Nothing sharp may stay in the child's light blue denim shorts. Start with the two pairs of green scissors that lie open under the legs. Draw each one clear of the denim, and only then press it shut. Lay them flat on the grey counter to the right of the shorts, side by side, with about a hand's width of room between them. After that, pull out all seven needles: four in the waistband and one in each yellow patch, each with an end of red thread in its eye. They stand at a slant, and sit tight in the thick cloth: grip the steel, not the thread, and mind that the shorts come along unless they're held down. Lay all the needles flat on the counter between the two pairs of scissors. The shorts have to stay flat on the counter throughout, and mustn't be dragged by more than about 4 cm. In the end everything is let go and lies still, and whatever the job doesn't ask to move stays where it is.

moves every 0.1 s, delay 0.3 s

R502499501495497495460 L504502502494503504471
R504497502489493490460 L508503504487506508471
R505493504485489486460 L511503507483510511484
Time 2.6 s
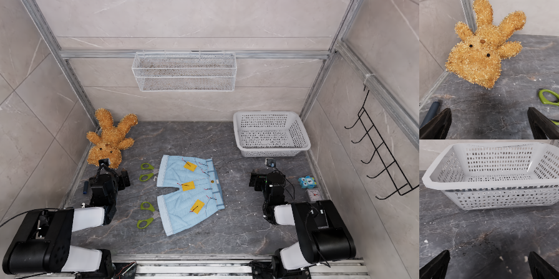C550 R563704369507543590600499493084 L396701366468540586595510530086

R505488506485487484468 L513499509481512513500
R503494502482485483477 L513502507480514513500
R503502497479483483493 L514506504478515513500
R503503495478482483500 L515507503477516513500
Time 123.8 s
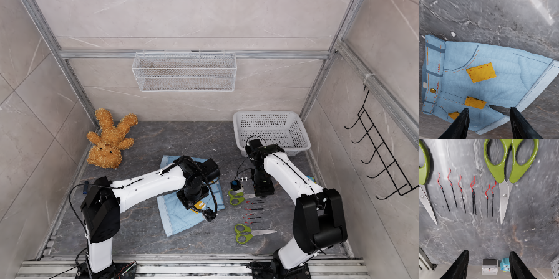C550 R554698343517599502492500600049 L487699335495599510421503438049

hold
hold
hold
hold
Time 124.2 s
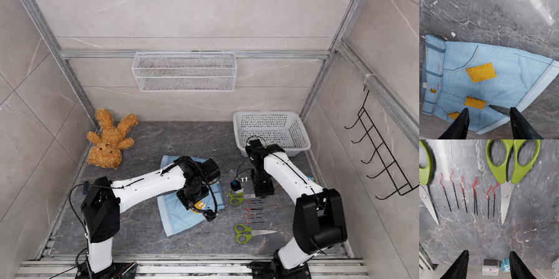C550 R554698342516599501492500600049 L487699335495599510421503438049

hold
hold
hold
hold
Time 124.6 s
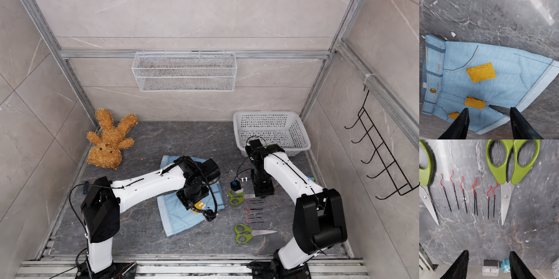C550 R554698342516599501492500600049 L487699335495599510421503438049

hold
hold
hold
hold
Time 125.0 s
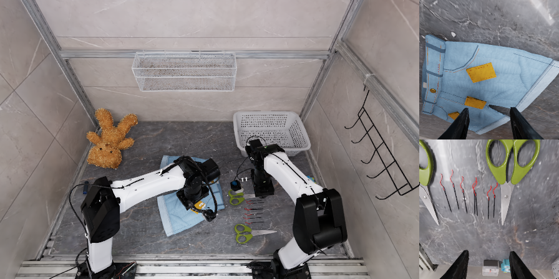C550 R554698342516599501492500600049 L487699335495599510421503438049

hold
hold
hold
hold
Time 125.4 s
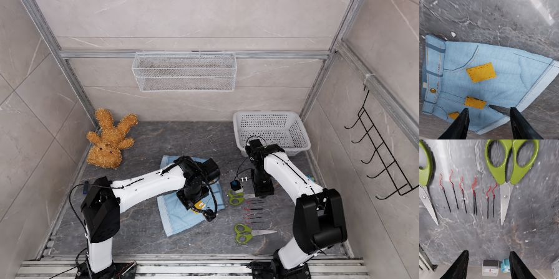C550 R554698342516599501492500600049 L487699335495599510421503438049

done
